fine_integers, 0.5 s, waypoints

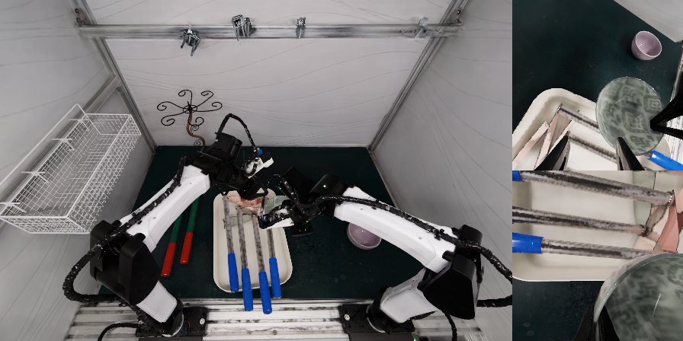R 229 -41 180, 12 25 -96, 97 18 17, 5. L 330 36 241, 16 -69 -70, -87 -44 23, 43. Camera -58 61 794, 64 -1 -77, -2 -100 0
22890,-4057,17951,-19214,-23578,-4201,521,32963,3646,24111,21603,-11947,6875,4304

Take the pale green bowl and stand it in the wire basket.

23221,-2461,19296,-18178,-24174,-5095,0,33836,1111,19906,21639,-12009,6970,4392
